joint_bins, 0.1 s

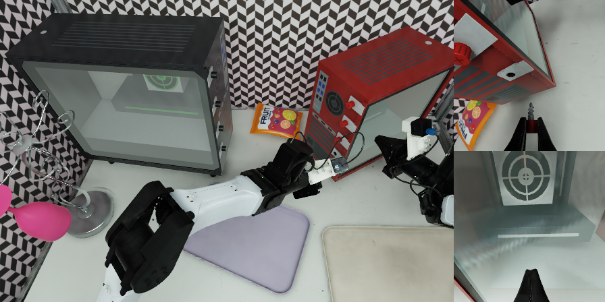R joints -17 112 49 55 -47 -5, 489 -322 152, 86 51 -11, 51 -86 -2, 0. L joints -47 132 96 4 0 38, 432 -165 105, 57 -63 -53, -80 -30 -51, 13. Camera 2 -2 725, 62 9 -78, 5 -100 -8

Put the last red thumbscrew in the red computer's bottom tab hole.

128 128 128 128 128 128 0 126 131 132 128 120 129 17
